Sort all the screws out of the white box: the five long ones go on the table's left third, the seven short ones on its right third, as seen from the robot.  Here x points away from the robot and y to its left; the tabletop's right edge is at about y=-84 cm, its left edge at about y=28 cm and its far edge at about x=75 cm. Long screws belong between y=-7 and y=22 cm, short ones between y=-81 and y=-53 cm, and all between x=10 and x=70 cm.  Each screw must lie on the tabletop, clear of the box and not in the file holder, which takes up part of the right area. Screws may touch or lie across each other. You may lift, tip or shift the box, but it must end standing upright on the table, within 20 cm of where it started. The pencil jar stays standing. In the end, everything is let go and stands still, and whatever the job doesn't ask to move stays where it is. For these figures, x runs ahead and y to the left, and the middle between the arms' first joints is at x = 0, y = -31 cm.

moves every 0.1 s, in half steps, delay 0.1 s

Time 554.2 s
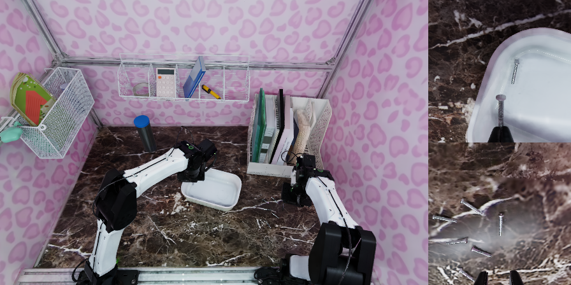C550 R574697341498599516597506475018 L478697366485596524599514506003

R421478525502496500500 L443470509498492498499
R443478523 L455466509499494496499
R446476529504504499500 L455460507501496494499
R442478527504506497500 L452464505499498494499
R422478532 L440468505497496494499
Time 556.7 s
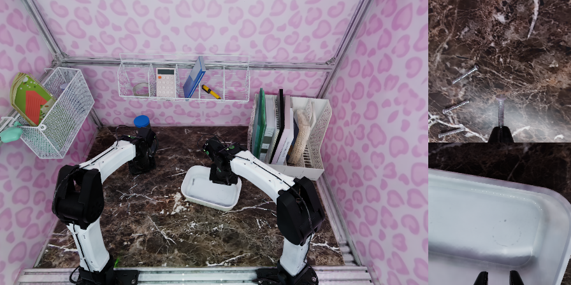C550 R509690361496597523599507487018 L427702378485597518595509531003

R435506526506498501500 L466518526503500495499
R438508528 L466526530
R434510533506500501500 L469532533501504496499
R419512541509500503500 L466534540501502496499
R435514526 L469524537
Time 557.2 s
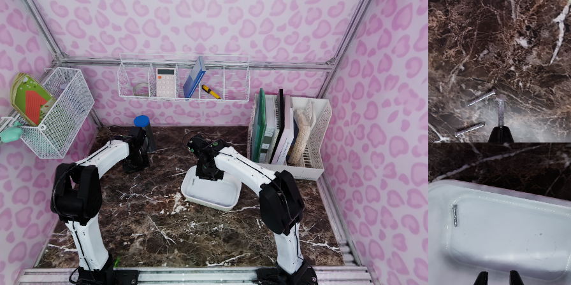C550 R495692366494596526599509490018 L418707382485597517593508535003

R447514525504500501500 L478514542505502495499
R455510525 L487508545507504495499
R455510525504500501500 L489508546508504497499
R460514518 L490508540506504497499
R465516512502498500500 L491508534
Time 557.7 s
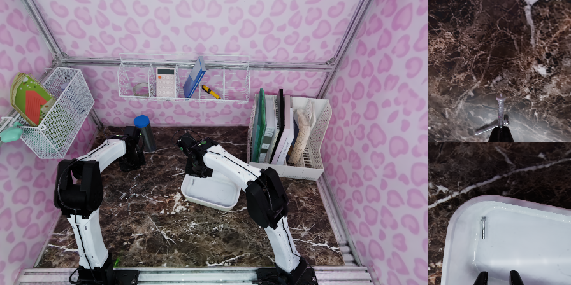C550 R487694370491596527599511491018 L413710386485597518592507537003

R471514511 L493504532504504497499
R473510510 L494504529
R474510512 L494504527
R473510510504500499500 L494506525504502497499
R473512508 L494506525
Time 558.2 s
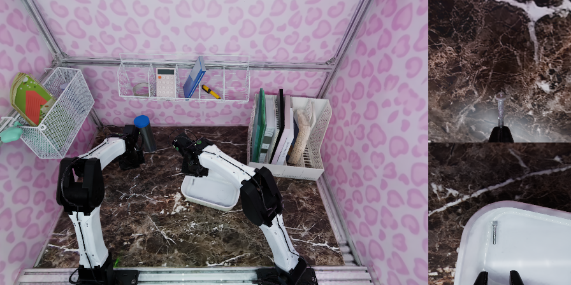C550 R483695372491596528599512492018 L412711389485597518592507538003

R479510507 L496504523
R483508509 L499502520503504495499
R489506506 L501500520503504495499
R491506506 L501500518504504497499
R491506506 L503500518504504497499
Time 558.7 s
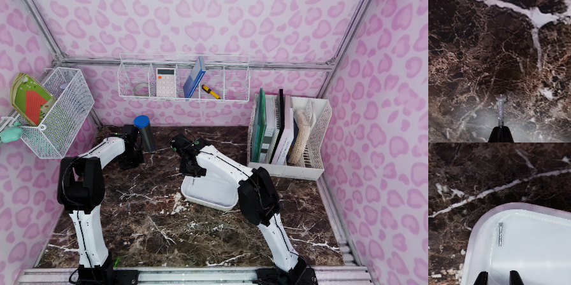C550 R482696372490596528599512492018 L411711390485597518592507539003

R491506506 L502500516
R492506503 L502500514
R494506501 L502500510
L501500504
hold
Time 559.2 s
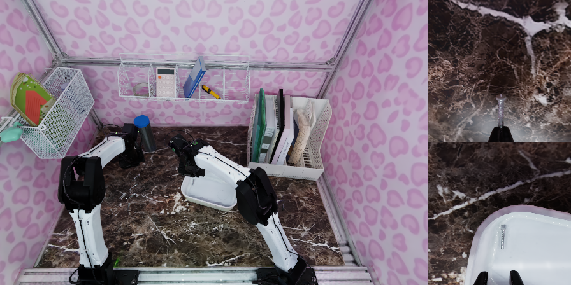C550 R481697373491595529599511492018 L411712392487597520593505537003

hold
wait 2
R500526498507502495491 L500506500
R499552496514506488491 L500512500
R499572494512504488495 L500516498
R498570498509504493500 L499518496
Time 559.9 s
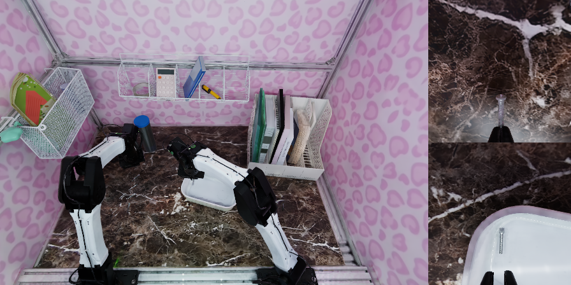C550 R481702371497595532599507491009 L411712393487597521593505537003

R497558509508504499500 L499518494
R502540514506504501500 L498518490
R502534510 L498522488
R501532508 L498524486
R505534505 L500526486
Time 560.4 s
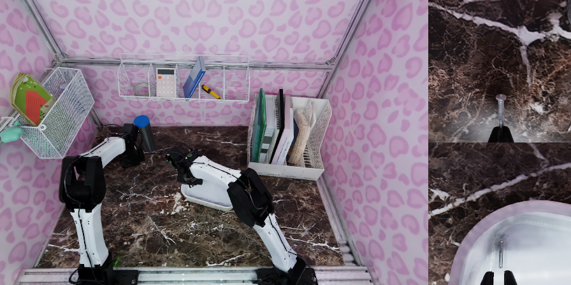C550 R480709372497594535599507490009 L411713394487597522593504537003

R506538501 L500524486
R508530501 L500520486
R506528501 L500520486
R506526501 L500522486
R506530501 L500524486
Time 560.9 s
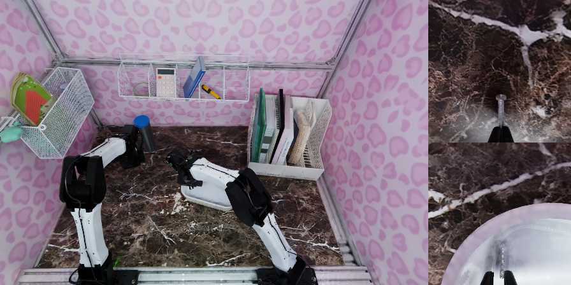C550 R479712372497593535599507490009 L411714394487597522593504537003

R508532501 L500524486
R510528498 L500522486
R510520498 L500518486
R510516498 L500516486
R508512501 L500516486
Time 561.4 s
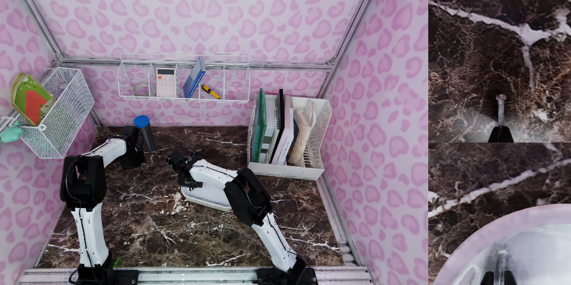C550 R479715372497594535599507490009 L411715394487597522593504537003

R508512501 L499516484
R508514499 L500512486
R508512501 L501508492
R506508501
R506506501
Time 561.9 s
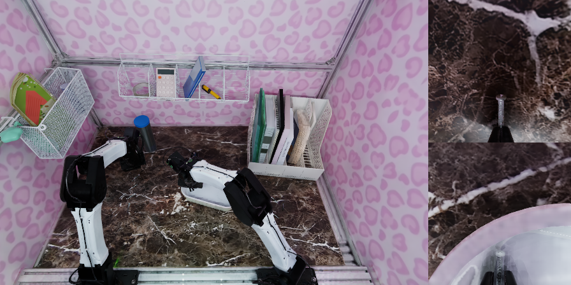C550 R480716372497594535599506490009 L411717392487597520593505537003

hold
hold
R502502500500500500490 L500500500500500500518
R500502498500500500490 L500500500500500500518
R500500498 L500500500500500500513
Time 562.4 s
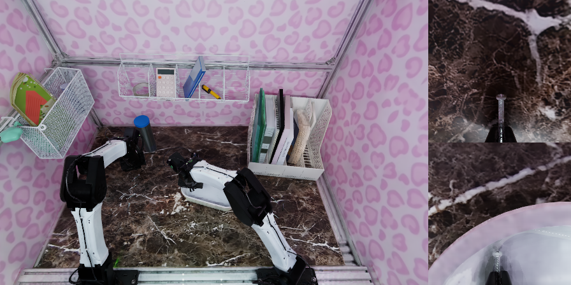C550 R480716372497593535599506490002 L411717392487597520593505537019

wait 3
R502454498 L500470500
R502408498 L500440500
R508368497 L500410502
R508334499 L499384508
R536352484501500504498 L501390504
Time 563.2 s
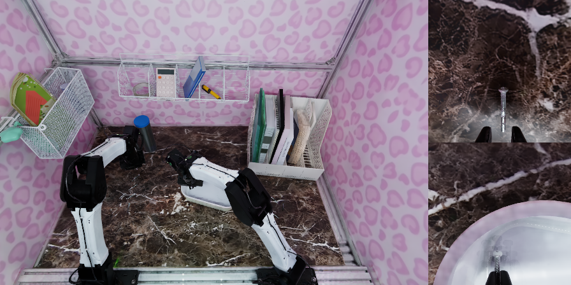C550 R480707372499594534599504490002 L411712392487598518593506537019

R564378470 L500404498
R585410462498500500498 L499418494
R591436459 L499436496
R583448461496496501498 L500446498
R577450464499496504498 L500450500506500499500
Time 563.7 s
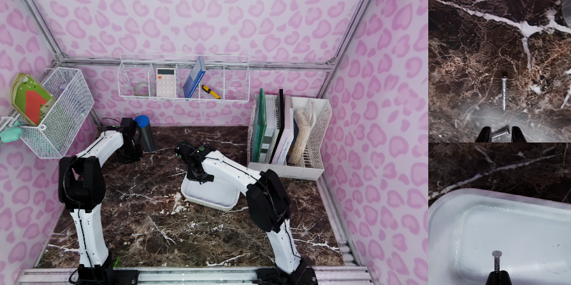C550 R496695365503595532599501487002 L411705391487598516593507537019

R572448466501494508498 L501450504508500501500
R570450469504494510498 L501450508510500500500
R568452471504494510498 L501452508510500500500
R566460471504494510498 L499456508510500500500
R566464469504494510498 L501468506508500501500
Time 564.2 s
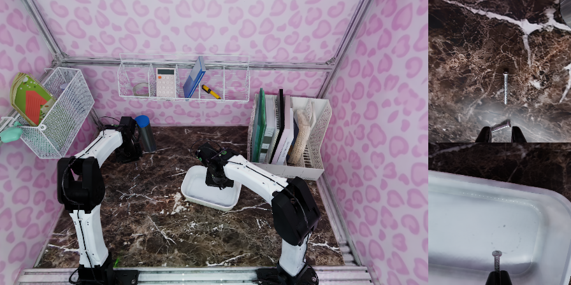C550 R515692357504596529599500486002 L411699392487597519593505537019

R568470467506492509498 L500486502
R566474469506492509498
R566478471506492509498 L498508498
R565480474506492509498 L498508500
R564488472507492507498 L498508500
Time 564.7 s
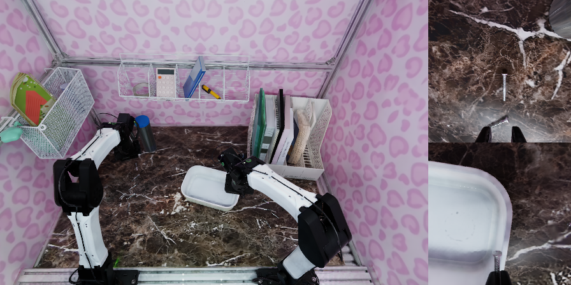C550 R531692350504596528599500485002 L411698392487597520593505537019

R562492470507490507498 L500508500
R562494472507490507498 L498506500
R561498474507490509498 L498506500
R559502477509490509498 L498506500
R557506475509488507498 L500506500
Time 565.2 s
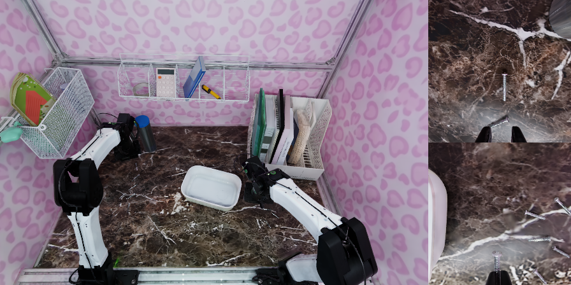C550 R548696343504596527599501484002 L411698392487597520593505537019

R555508477509488507498 L500506500
R555510479511488506498 L500506500
R556512481511488506498 L500506500
R554514481513486506498 L500506500
R552516484513484504498 L500506500
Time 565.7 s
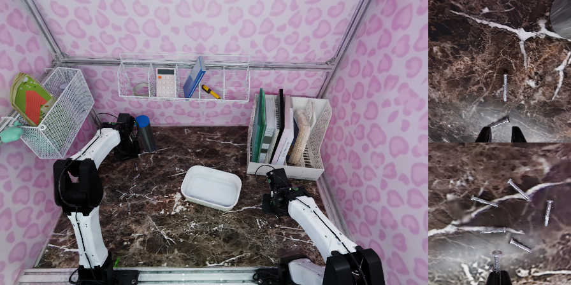C550 R565704334504596528598501482002 L411698392486597520593505537019

R549514488515484504498 L500506500
R528504500513484504498 L500506500
R521500505515482504498 L500506500
R517496507515484504498 L500504500
R519498503515486504498
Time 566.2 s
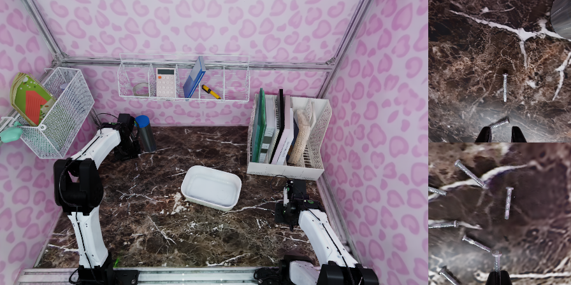C550 R573709330504596529599501483002 L411698392486597520593506537019

R515496506512486502498
R510494511512486502498
R506492511512488502498
R506490511512490502498
R506490511512490502498
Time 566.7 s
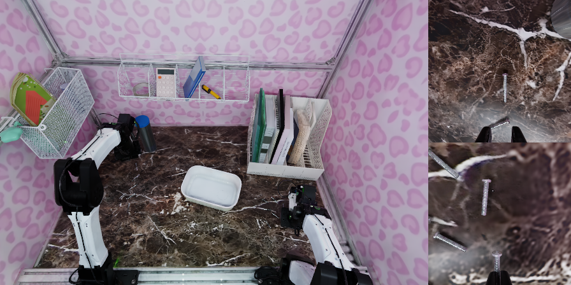C550 R578711327504596529599501484002 L411698392486597520593506537019

R506490511512490502498
R506490511512490502498
R500488514512490502498
R497484517513492504498
R493482517513492504498
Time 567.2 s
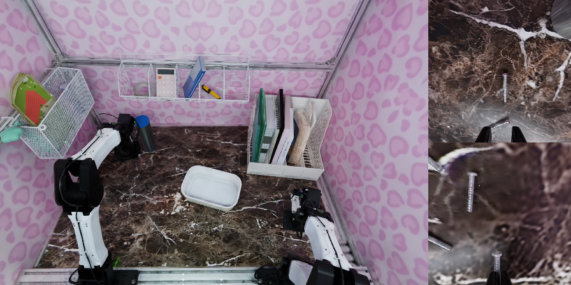C550 R580713327503595530599501486002 L411698392486597520593506537019

R493482517512494502498
R493482517511494502498
R492482515511494502498
R494484515509494503498
R496488513506496501498
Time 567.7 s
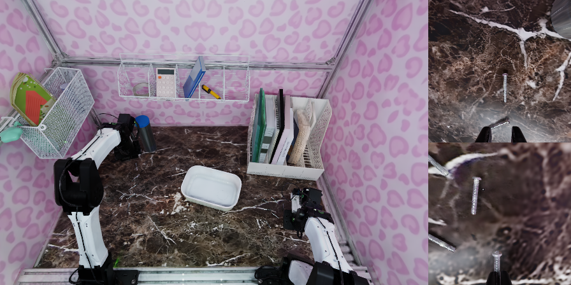C550 R579712327502594533599502487002 L411698392486597520593506537019

R498490511
R501492508
R503492508
R503492506
R503494506
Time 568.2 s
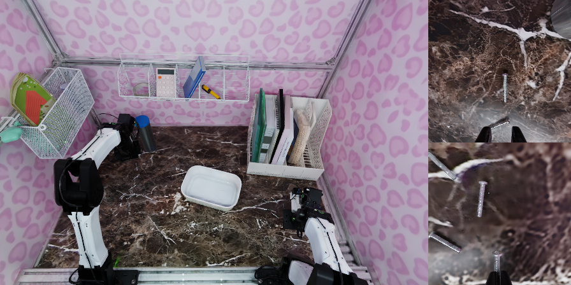C550 R579711328501594534599503488002 L411698392486597520593506537019

hold
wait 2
R500510500
R500516500
R500524498
R499530492
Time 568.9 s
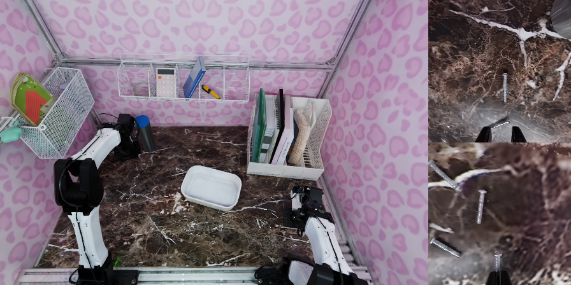C550 R580710330502593537599502488002 L411698392486597520593506537019

R496532488
R496534486
R496534486
R496536485
R496530485
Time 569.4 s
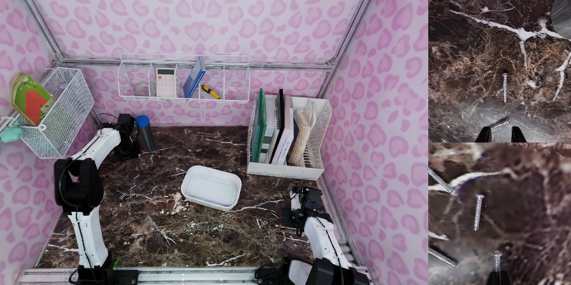C550 R580713330502593537599502488002 L411698392486597520593506537019

R496524485
R496520486
R496520485
R495522483494500503498
R495522483494500503498
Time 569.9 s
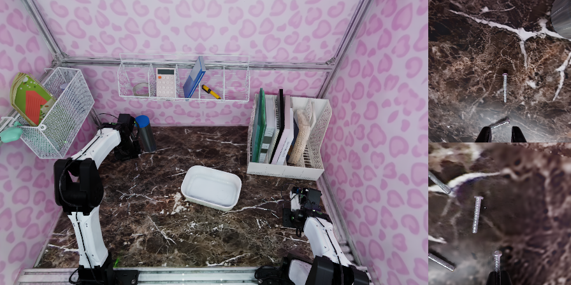C550 R580714330502593537599502488002 L411698392486597520593506537019

R496518485494500503498
R494510491
R497502496
hold
hold
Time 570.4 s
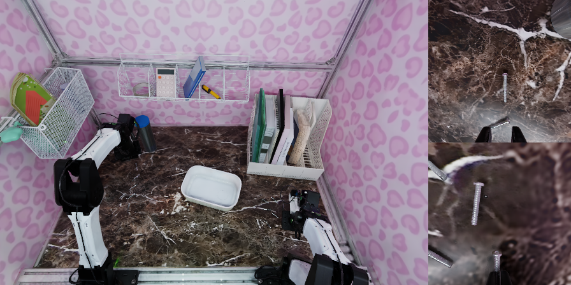C550 R579716329501594535599503488002 L411698392486597520593506537019

R500488500500500500517
R500476500500500500517
R500434500500500500513
R500392502
R503364506
R499366492
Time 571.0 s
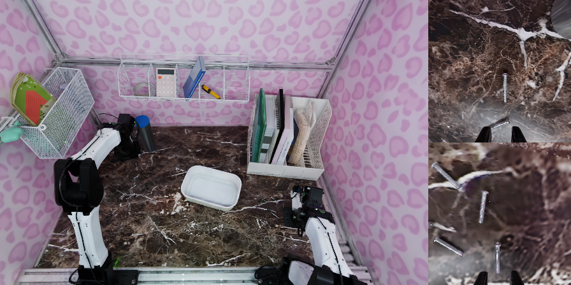C550 R580702332503592540599502489018 L411698392486597520593506537019

R492422477488500504500
R491468469485500504500
R491498471486500504500
R495498481490500504500
R498494490
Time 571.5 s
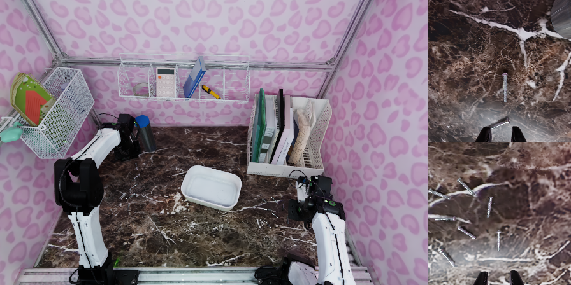C550 R579693329501593536599503489018 L411698392486597520593506537019

R501492496
R502490500
R502492502
R500494502
hold
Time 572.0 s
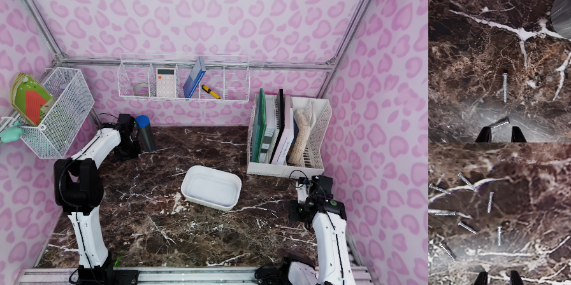C550 R579693329500594534599504489018 L411698392486597520593506537019

hold
hold
hold
hold
hold
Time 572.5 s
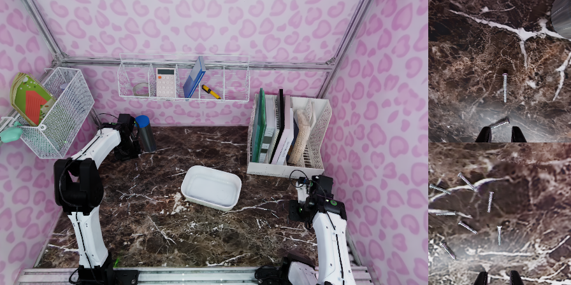C550 R579692329500594534599504489018 L411698392486597520593506537019

hold
hold
hold
hold
hold
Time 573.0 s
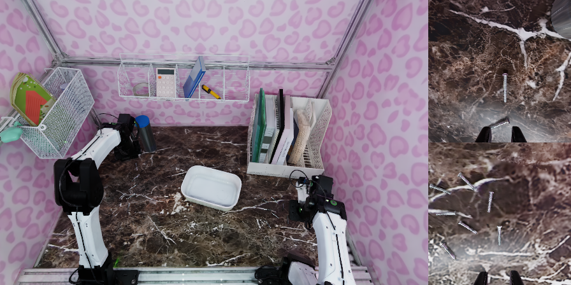C550 R579692329500594534599504489018 L411698392486597520593506537019

hold
hold
hold
hold
hold
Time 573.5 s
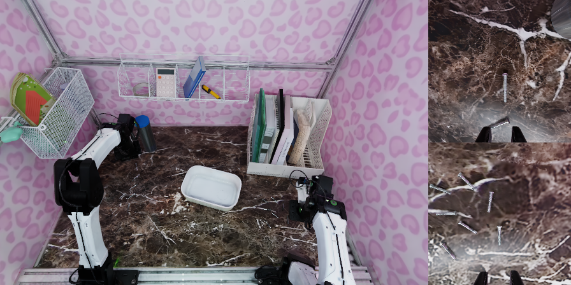C550 R579692329500594534599504489018 L411698392486597520593506537019

done
